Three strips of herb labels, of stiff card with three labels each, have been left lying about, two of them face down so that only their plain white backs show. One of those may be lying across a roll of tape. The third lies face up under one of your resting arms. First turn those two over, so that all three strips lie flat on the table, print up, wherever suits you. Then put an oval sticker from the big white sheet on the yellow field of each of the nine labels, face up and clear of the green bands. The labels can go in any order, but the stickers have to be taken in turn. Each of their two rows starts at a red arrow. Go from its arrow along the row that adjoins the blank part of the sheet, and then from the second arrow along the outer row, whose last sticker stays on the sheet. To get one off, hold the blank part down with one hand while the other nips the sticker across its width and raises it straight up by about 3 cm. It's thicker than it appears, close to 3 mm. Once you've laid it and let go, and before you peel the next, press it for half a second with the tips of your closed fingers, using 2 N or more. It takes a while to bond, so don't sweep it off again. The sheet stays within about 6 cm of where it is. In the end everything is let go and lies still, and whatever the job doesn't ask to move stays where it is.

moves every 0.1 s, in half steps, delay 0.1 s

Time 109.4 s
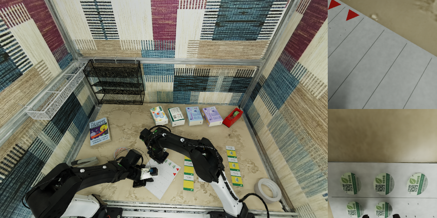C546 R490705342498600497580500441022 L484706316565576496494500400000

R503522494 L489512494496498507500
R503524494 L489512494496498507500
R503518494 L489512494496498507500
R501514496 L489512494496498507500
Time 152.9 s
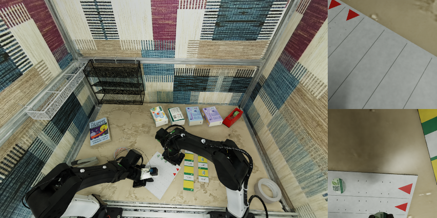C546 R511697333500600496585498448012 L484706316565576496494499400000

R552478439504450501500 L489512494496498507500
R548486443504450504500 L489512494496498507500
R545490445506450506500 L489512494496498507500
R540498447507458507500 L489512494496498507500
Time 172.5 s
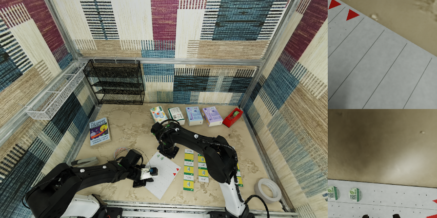C546 R502698345498600499584502446022 L484706316565576496494499400000

R469514505497512497500 L489512494496498507500
R479524501496508496500 L489512494496498507500
R474528505497504497500 L489512494496498507500
R477530502 L489512494496498507500
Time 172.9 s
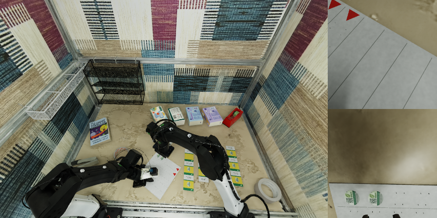C546 R497701348498600498581500441022 L484706316565576496494499400000

R484524498 L489512494496498507500
R487514501 L489512494496498507500
R490516498 L489512494496498507500
R493522496 L489512494496498507500
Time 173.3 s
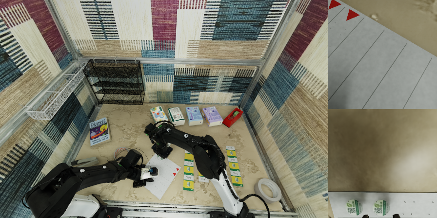C546 R495704348498600498581500441022 L484706316565576496494499400000

R496522493 L489512494496498507500
R499524493 L489512494496498507500
R500526492 L489512494496498507500
R502528490 L489512494496498507500
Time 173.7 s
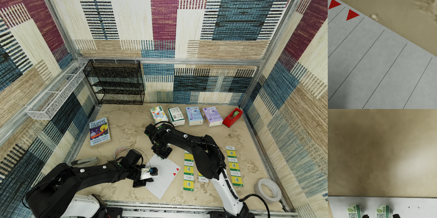C546 R495705348498600499581501441022 L484706316565576496494499400000

R499522490 L489512494496498507500
R497516494 L489512494496498507500
R496512496 L489512494496498507500
R497510494 L489512494496498507500
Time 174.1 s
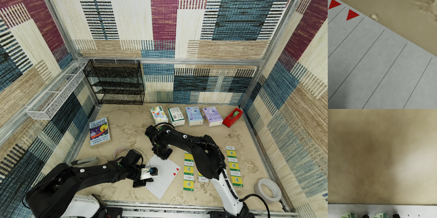C546 R495707348498600499581501441022 L484706316565576496494499400000

R499510493 L489512494496498507500
R499510493 L489512494496498507500
R499508493 L489512494496498507500
R499508493 L489512494496498507500
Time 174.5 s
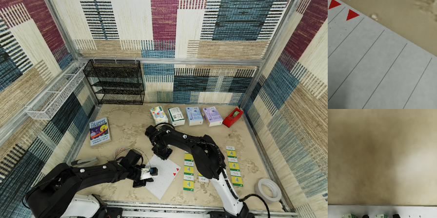C546 R495708348498600499580501440022 L484706316565576496494499400000

R499508493 L489512494496498507500
R499508493 L489512494496498507500
R497508494 L489512494496498507500
R497508494 L489512494496498507500
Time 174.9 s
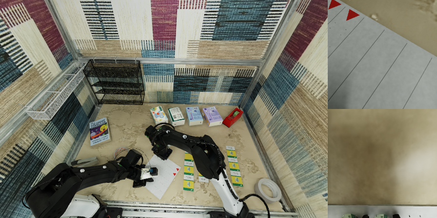C546 R495708348499600499580501440022 L484706316565576496494499400000

R497508494 L489512494496498507500
R499504499499500499486 L489512494496498507500
R500502500497500500486 L489512494496498507500
R501490501499500499493 L489512494496498507500
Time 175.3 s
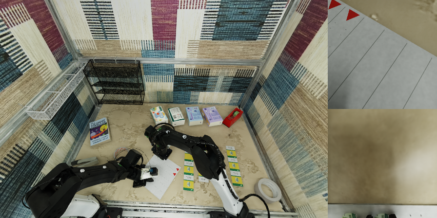C546 R495708348499600499580500440014 L484706316565576496494499400000

R501476501 L489512494496498507500
R501452501 L489512494496498507500
R501430501 L489512494496498507500
R500420503 L489512494496498507500
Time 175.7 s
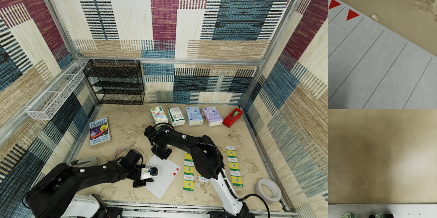C546 R495707348501600498580498440012 L484706316565576496494499400000

R501418504 L490510496496498507500
R532430505501490501500 L489512494496498507500
R561436505501478501500 L490512496496498507500
R582438510503470503500 L490510496497498506500
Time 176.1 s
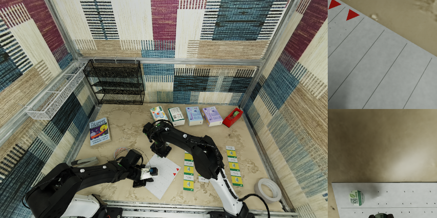C546 R495701347501600496582497442012 L484706316565576496494499400000

R596436516506466506500 L490510496496498507500
R596440524508464509500 L489512494496498507500
R590450524510460510500 L489512494496498507500
R585462524510460510500 L490510496496498507500
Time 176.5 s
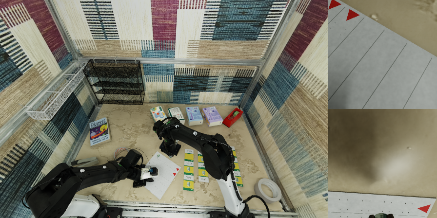C546 R509698346503600493588494454012 L484706316565576496494499400000

R582470524510460510500 L490510496496498507500
R582476524511460511500 L490510496496498507500
R580480525511462511500 L490510496497498506500
R576482527513464510500 L490510496497498506500
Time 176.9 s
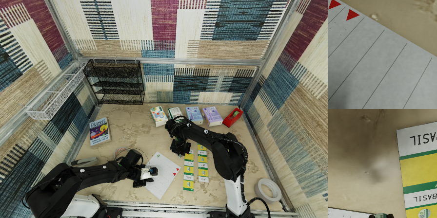C546 R523699347504600491595494469012 L484706316565576496494499400000

R566482528514466512500 L490510496497498506500
R551480523515472510500 L489512494496498507500
R529488522515480510500 L489512494496498507500
R512492521514486509500 L489512494496498507500
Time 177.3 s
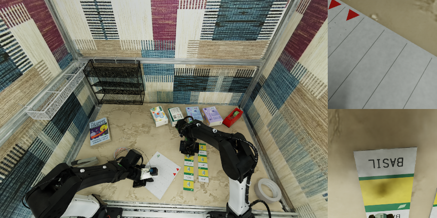C546 R534702347503599490598495481012 L484706316565576496494499400000

R504492521514490509500 L489512494496498507500
R503492520513494507500 L489512494496498507500
R503494517511496506500 L489512494496498507500
R504496516511498506500 L489512494496498507500
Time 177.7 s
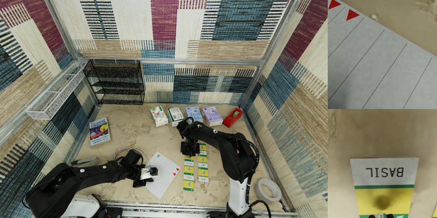C546 R534705348502600492599497485012 L484706316565576496494499400000

R504498516510498504500 L489512494496498507500
R505494514508498506500 L489512494496498507500
R504496516508498506500 L489512494496498507500
R505500514507498504500 L489512494496498507500
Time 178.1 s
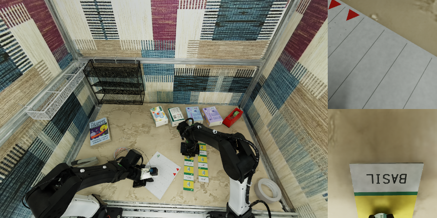C546 R534706348501600494599498485012 L484706316565576496494499400000

R505498511506498503500 L489512494496498507500
R505494511506498503500 L489512494496498507500
R505490511506498503500 L489512494496498507500
R507488513506500503500 L489512494496498507500
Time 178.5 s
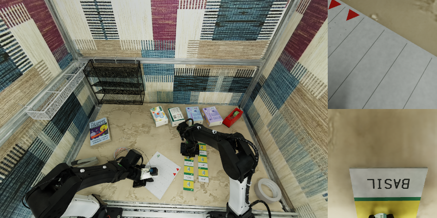C546 R534707348501600494599498485012 L484706316565576496494499400000

R507488513506500503500 L489512494496498507500
R507488513506500503500 L489512494496498507500
R505490511506500503500 L489512494496498507500
R504490510506500503500 L489512494496498507500
R503490509507500502500 L489512494496498507500
R503490506 L489512494496498507500
